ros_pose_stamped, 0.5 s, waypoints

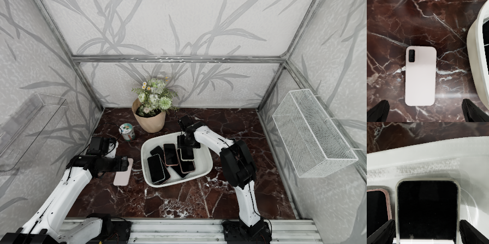R 406 -47 48, 25 15 -96, 7 -99 -13, 75. L 256 288 125, 39 -5 -92, 3 -100 6, 88. Camera -60 -28 847, 62 0 -78, 0 -100 0
right_pose: {position: {x: 0.4065, y: -0.0466, z: 0.0480}, orientation: {x: -0.989, y: -0.026, z: -0.127, w: 0.070}}
right_gripper: {position: 0.0750}
left_pose: {position: {x: 0.2563, y: 0.2879, z: 0.1253}, orientation: {x: 0.979, y: 0.018, z: 0.200, w: 0.027}}
left_gripper: {position: 0.0875}

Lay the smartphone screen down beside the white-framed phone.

right_pose: {position: {x: 0.3519, y: -0.0346, z: 0.1277}, orientation: {x: -0.917, y: 0.124, z: -0.172, w: 0.337}}
right_gripper: {position: 0.0567}
left_pose: {position: {x: 0.2573, y: 0.2050, z: 0.1648}, orientation: {x: 0.879, y: 0.160, z: 0.294, w: 0.340}}
left_gripper: {position: 0.0882}
